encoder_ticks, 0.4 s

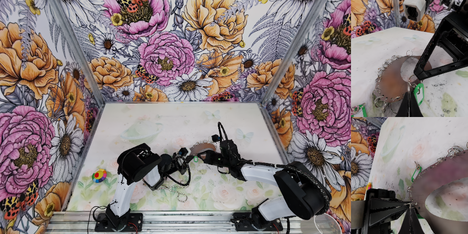R joints 28 85 27 23 -25 43, 286 -69 80, 46 73 -51, 21 -65 -73, 1. L joints -43 120 28 81 16 2, 286 -28 57, 51 -84 -18, -86 -52 1, 2. Camera -138 58 886, 65 0 -76, 0 -100 0
2369,3013,2354,2314,1761,2542,1,1556,3416,2370,2974,2228,2066,2

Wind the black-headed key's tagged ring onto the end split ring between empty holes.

2345,3013,2307,2360,1746,2541,0,1545,3410,2371,2982,2230,2066,0
